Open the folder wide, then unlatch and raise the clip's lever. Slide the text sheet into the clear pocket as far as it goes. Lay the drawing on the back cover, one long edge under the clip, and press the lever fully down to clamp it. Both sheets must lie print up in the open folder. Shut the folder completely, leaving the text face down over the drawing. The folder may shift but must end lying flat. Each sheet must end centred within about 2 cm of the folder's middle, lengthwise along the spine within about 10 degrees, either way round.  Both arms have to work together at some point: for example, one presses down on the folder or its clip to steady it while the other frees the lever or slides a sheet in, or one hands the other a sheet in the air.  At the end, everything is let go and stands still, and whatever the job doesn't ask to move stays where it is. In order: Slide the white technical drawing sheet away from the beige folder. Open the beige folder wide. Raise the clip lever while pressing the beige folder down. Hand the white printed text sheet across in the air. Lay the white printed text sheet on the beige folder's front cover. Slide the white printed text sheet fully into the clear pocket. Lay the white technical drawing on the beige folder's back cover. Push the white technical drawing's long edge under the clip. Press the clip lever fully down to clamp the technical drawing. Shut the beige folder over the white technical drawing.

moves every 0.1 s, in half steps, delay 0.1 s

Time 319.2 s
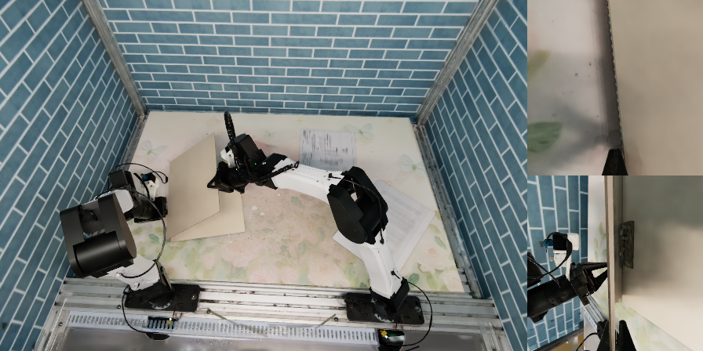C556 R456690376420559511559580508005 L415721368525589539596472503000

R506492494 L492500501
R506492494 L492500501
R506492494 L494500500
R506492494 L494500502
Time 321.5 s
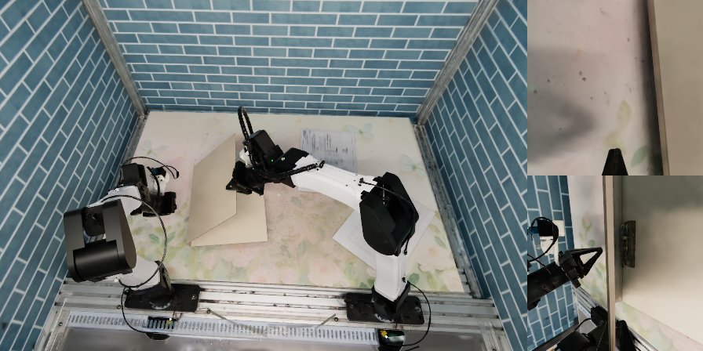C556 R472683369430570514570571500005 L425717371528588539596471496000

R565478517510514467495 L590500498499496480500
R558474520509512463495 L588498502501494480500
R543478519509510463495 L584496504501494480500
R531482520510508465495 L576496503501494482500
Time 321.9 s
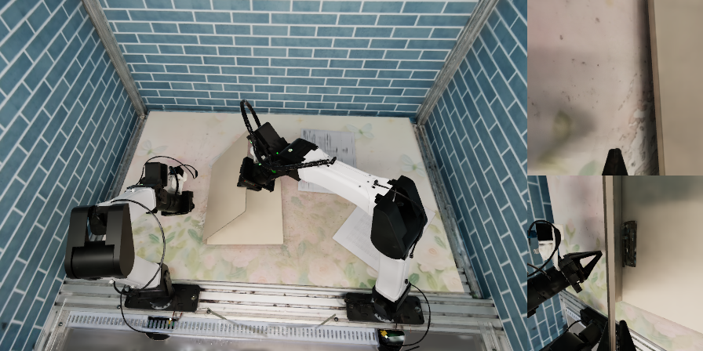C556 R481678369441579518580560496005 L439717372535586538593465493000

R517496521508504471495 L558498502501494484500
R508510522506502472495 L548504499499494486500
R499520518504500474495 L540510495497494488500
R495520516506500476495 L535514492495496490500
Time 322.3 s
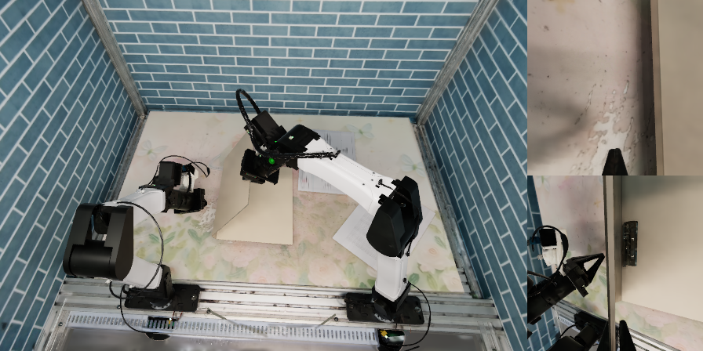C556 R484673370451585521586551493005 L449716374540583540591459492000

R495514516507500479495 L529518490495496492500
R495514518507500483495 L517516491496496494500
R494514523507500485495 L515518489496496496500
R490514523507500485495 L513520489496496498500
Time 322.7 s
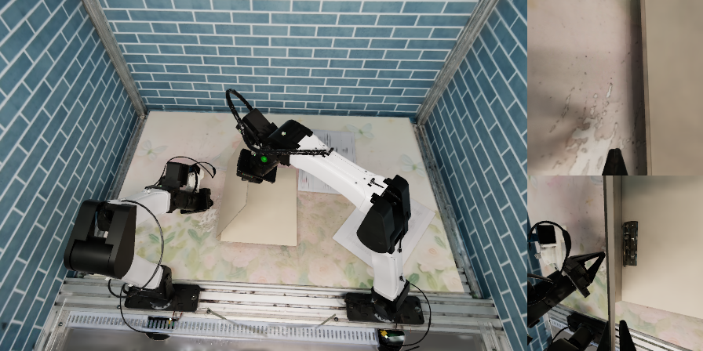C556 R483672370457588521589545493005 L453717374543581540590457492000

R486514523507500483495 L515524487
R483514521507500483495 L513526487496496498500
R487516521507500483495 L511524489496496498500
R491518519507500485495 L505518492
